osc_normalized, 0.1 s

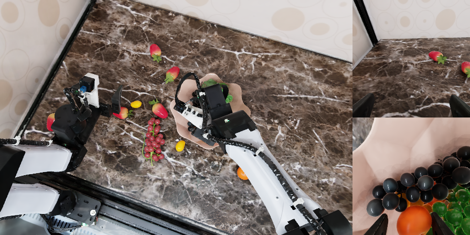R 358 -14 62, 25 18 -95, 96 -19 21, 56. L 363 317 106, 97 7 -23, 6 -100 -7, 94. Camera 156 14 748, 27 9 -96, 33 -94 0

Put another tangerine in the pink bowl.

[-0.002, -0.006, 0.060, 0.012, 0.001, -0.012, -0.20, 0.000, 0.000, 0.000, 0.000, 0.000, 0.000, -1.00]
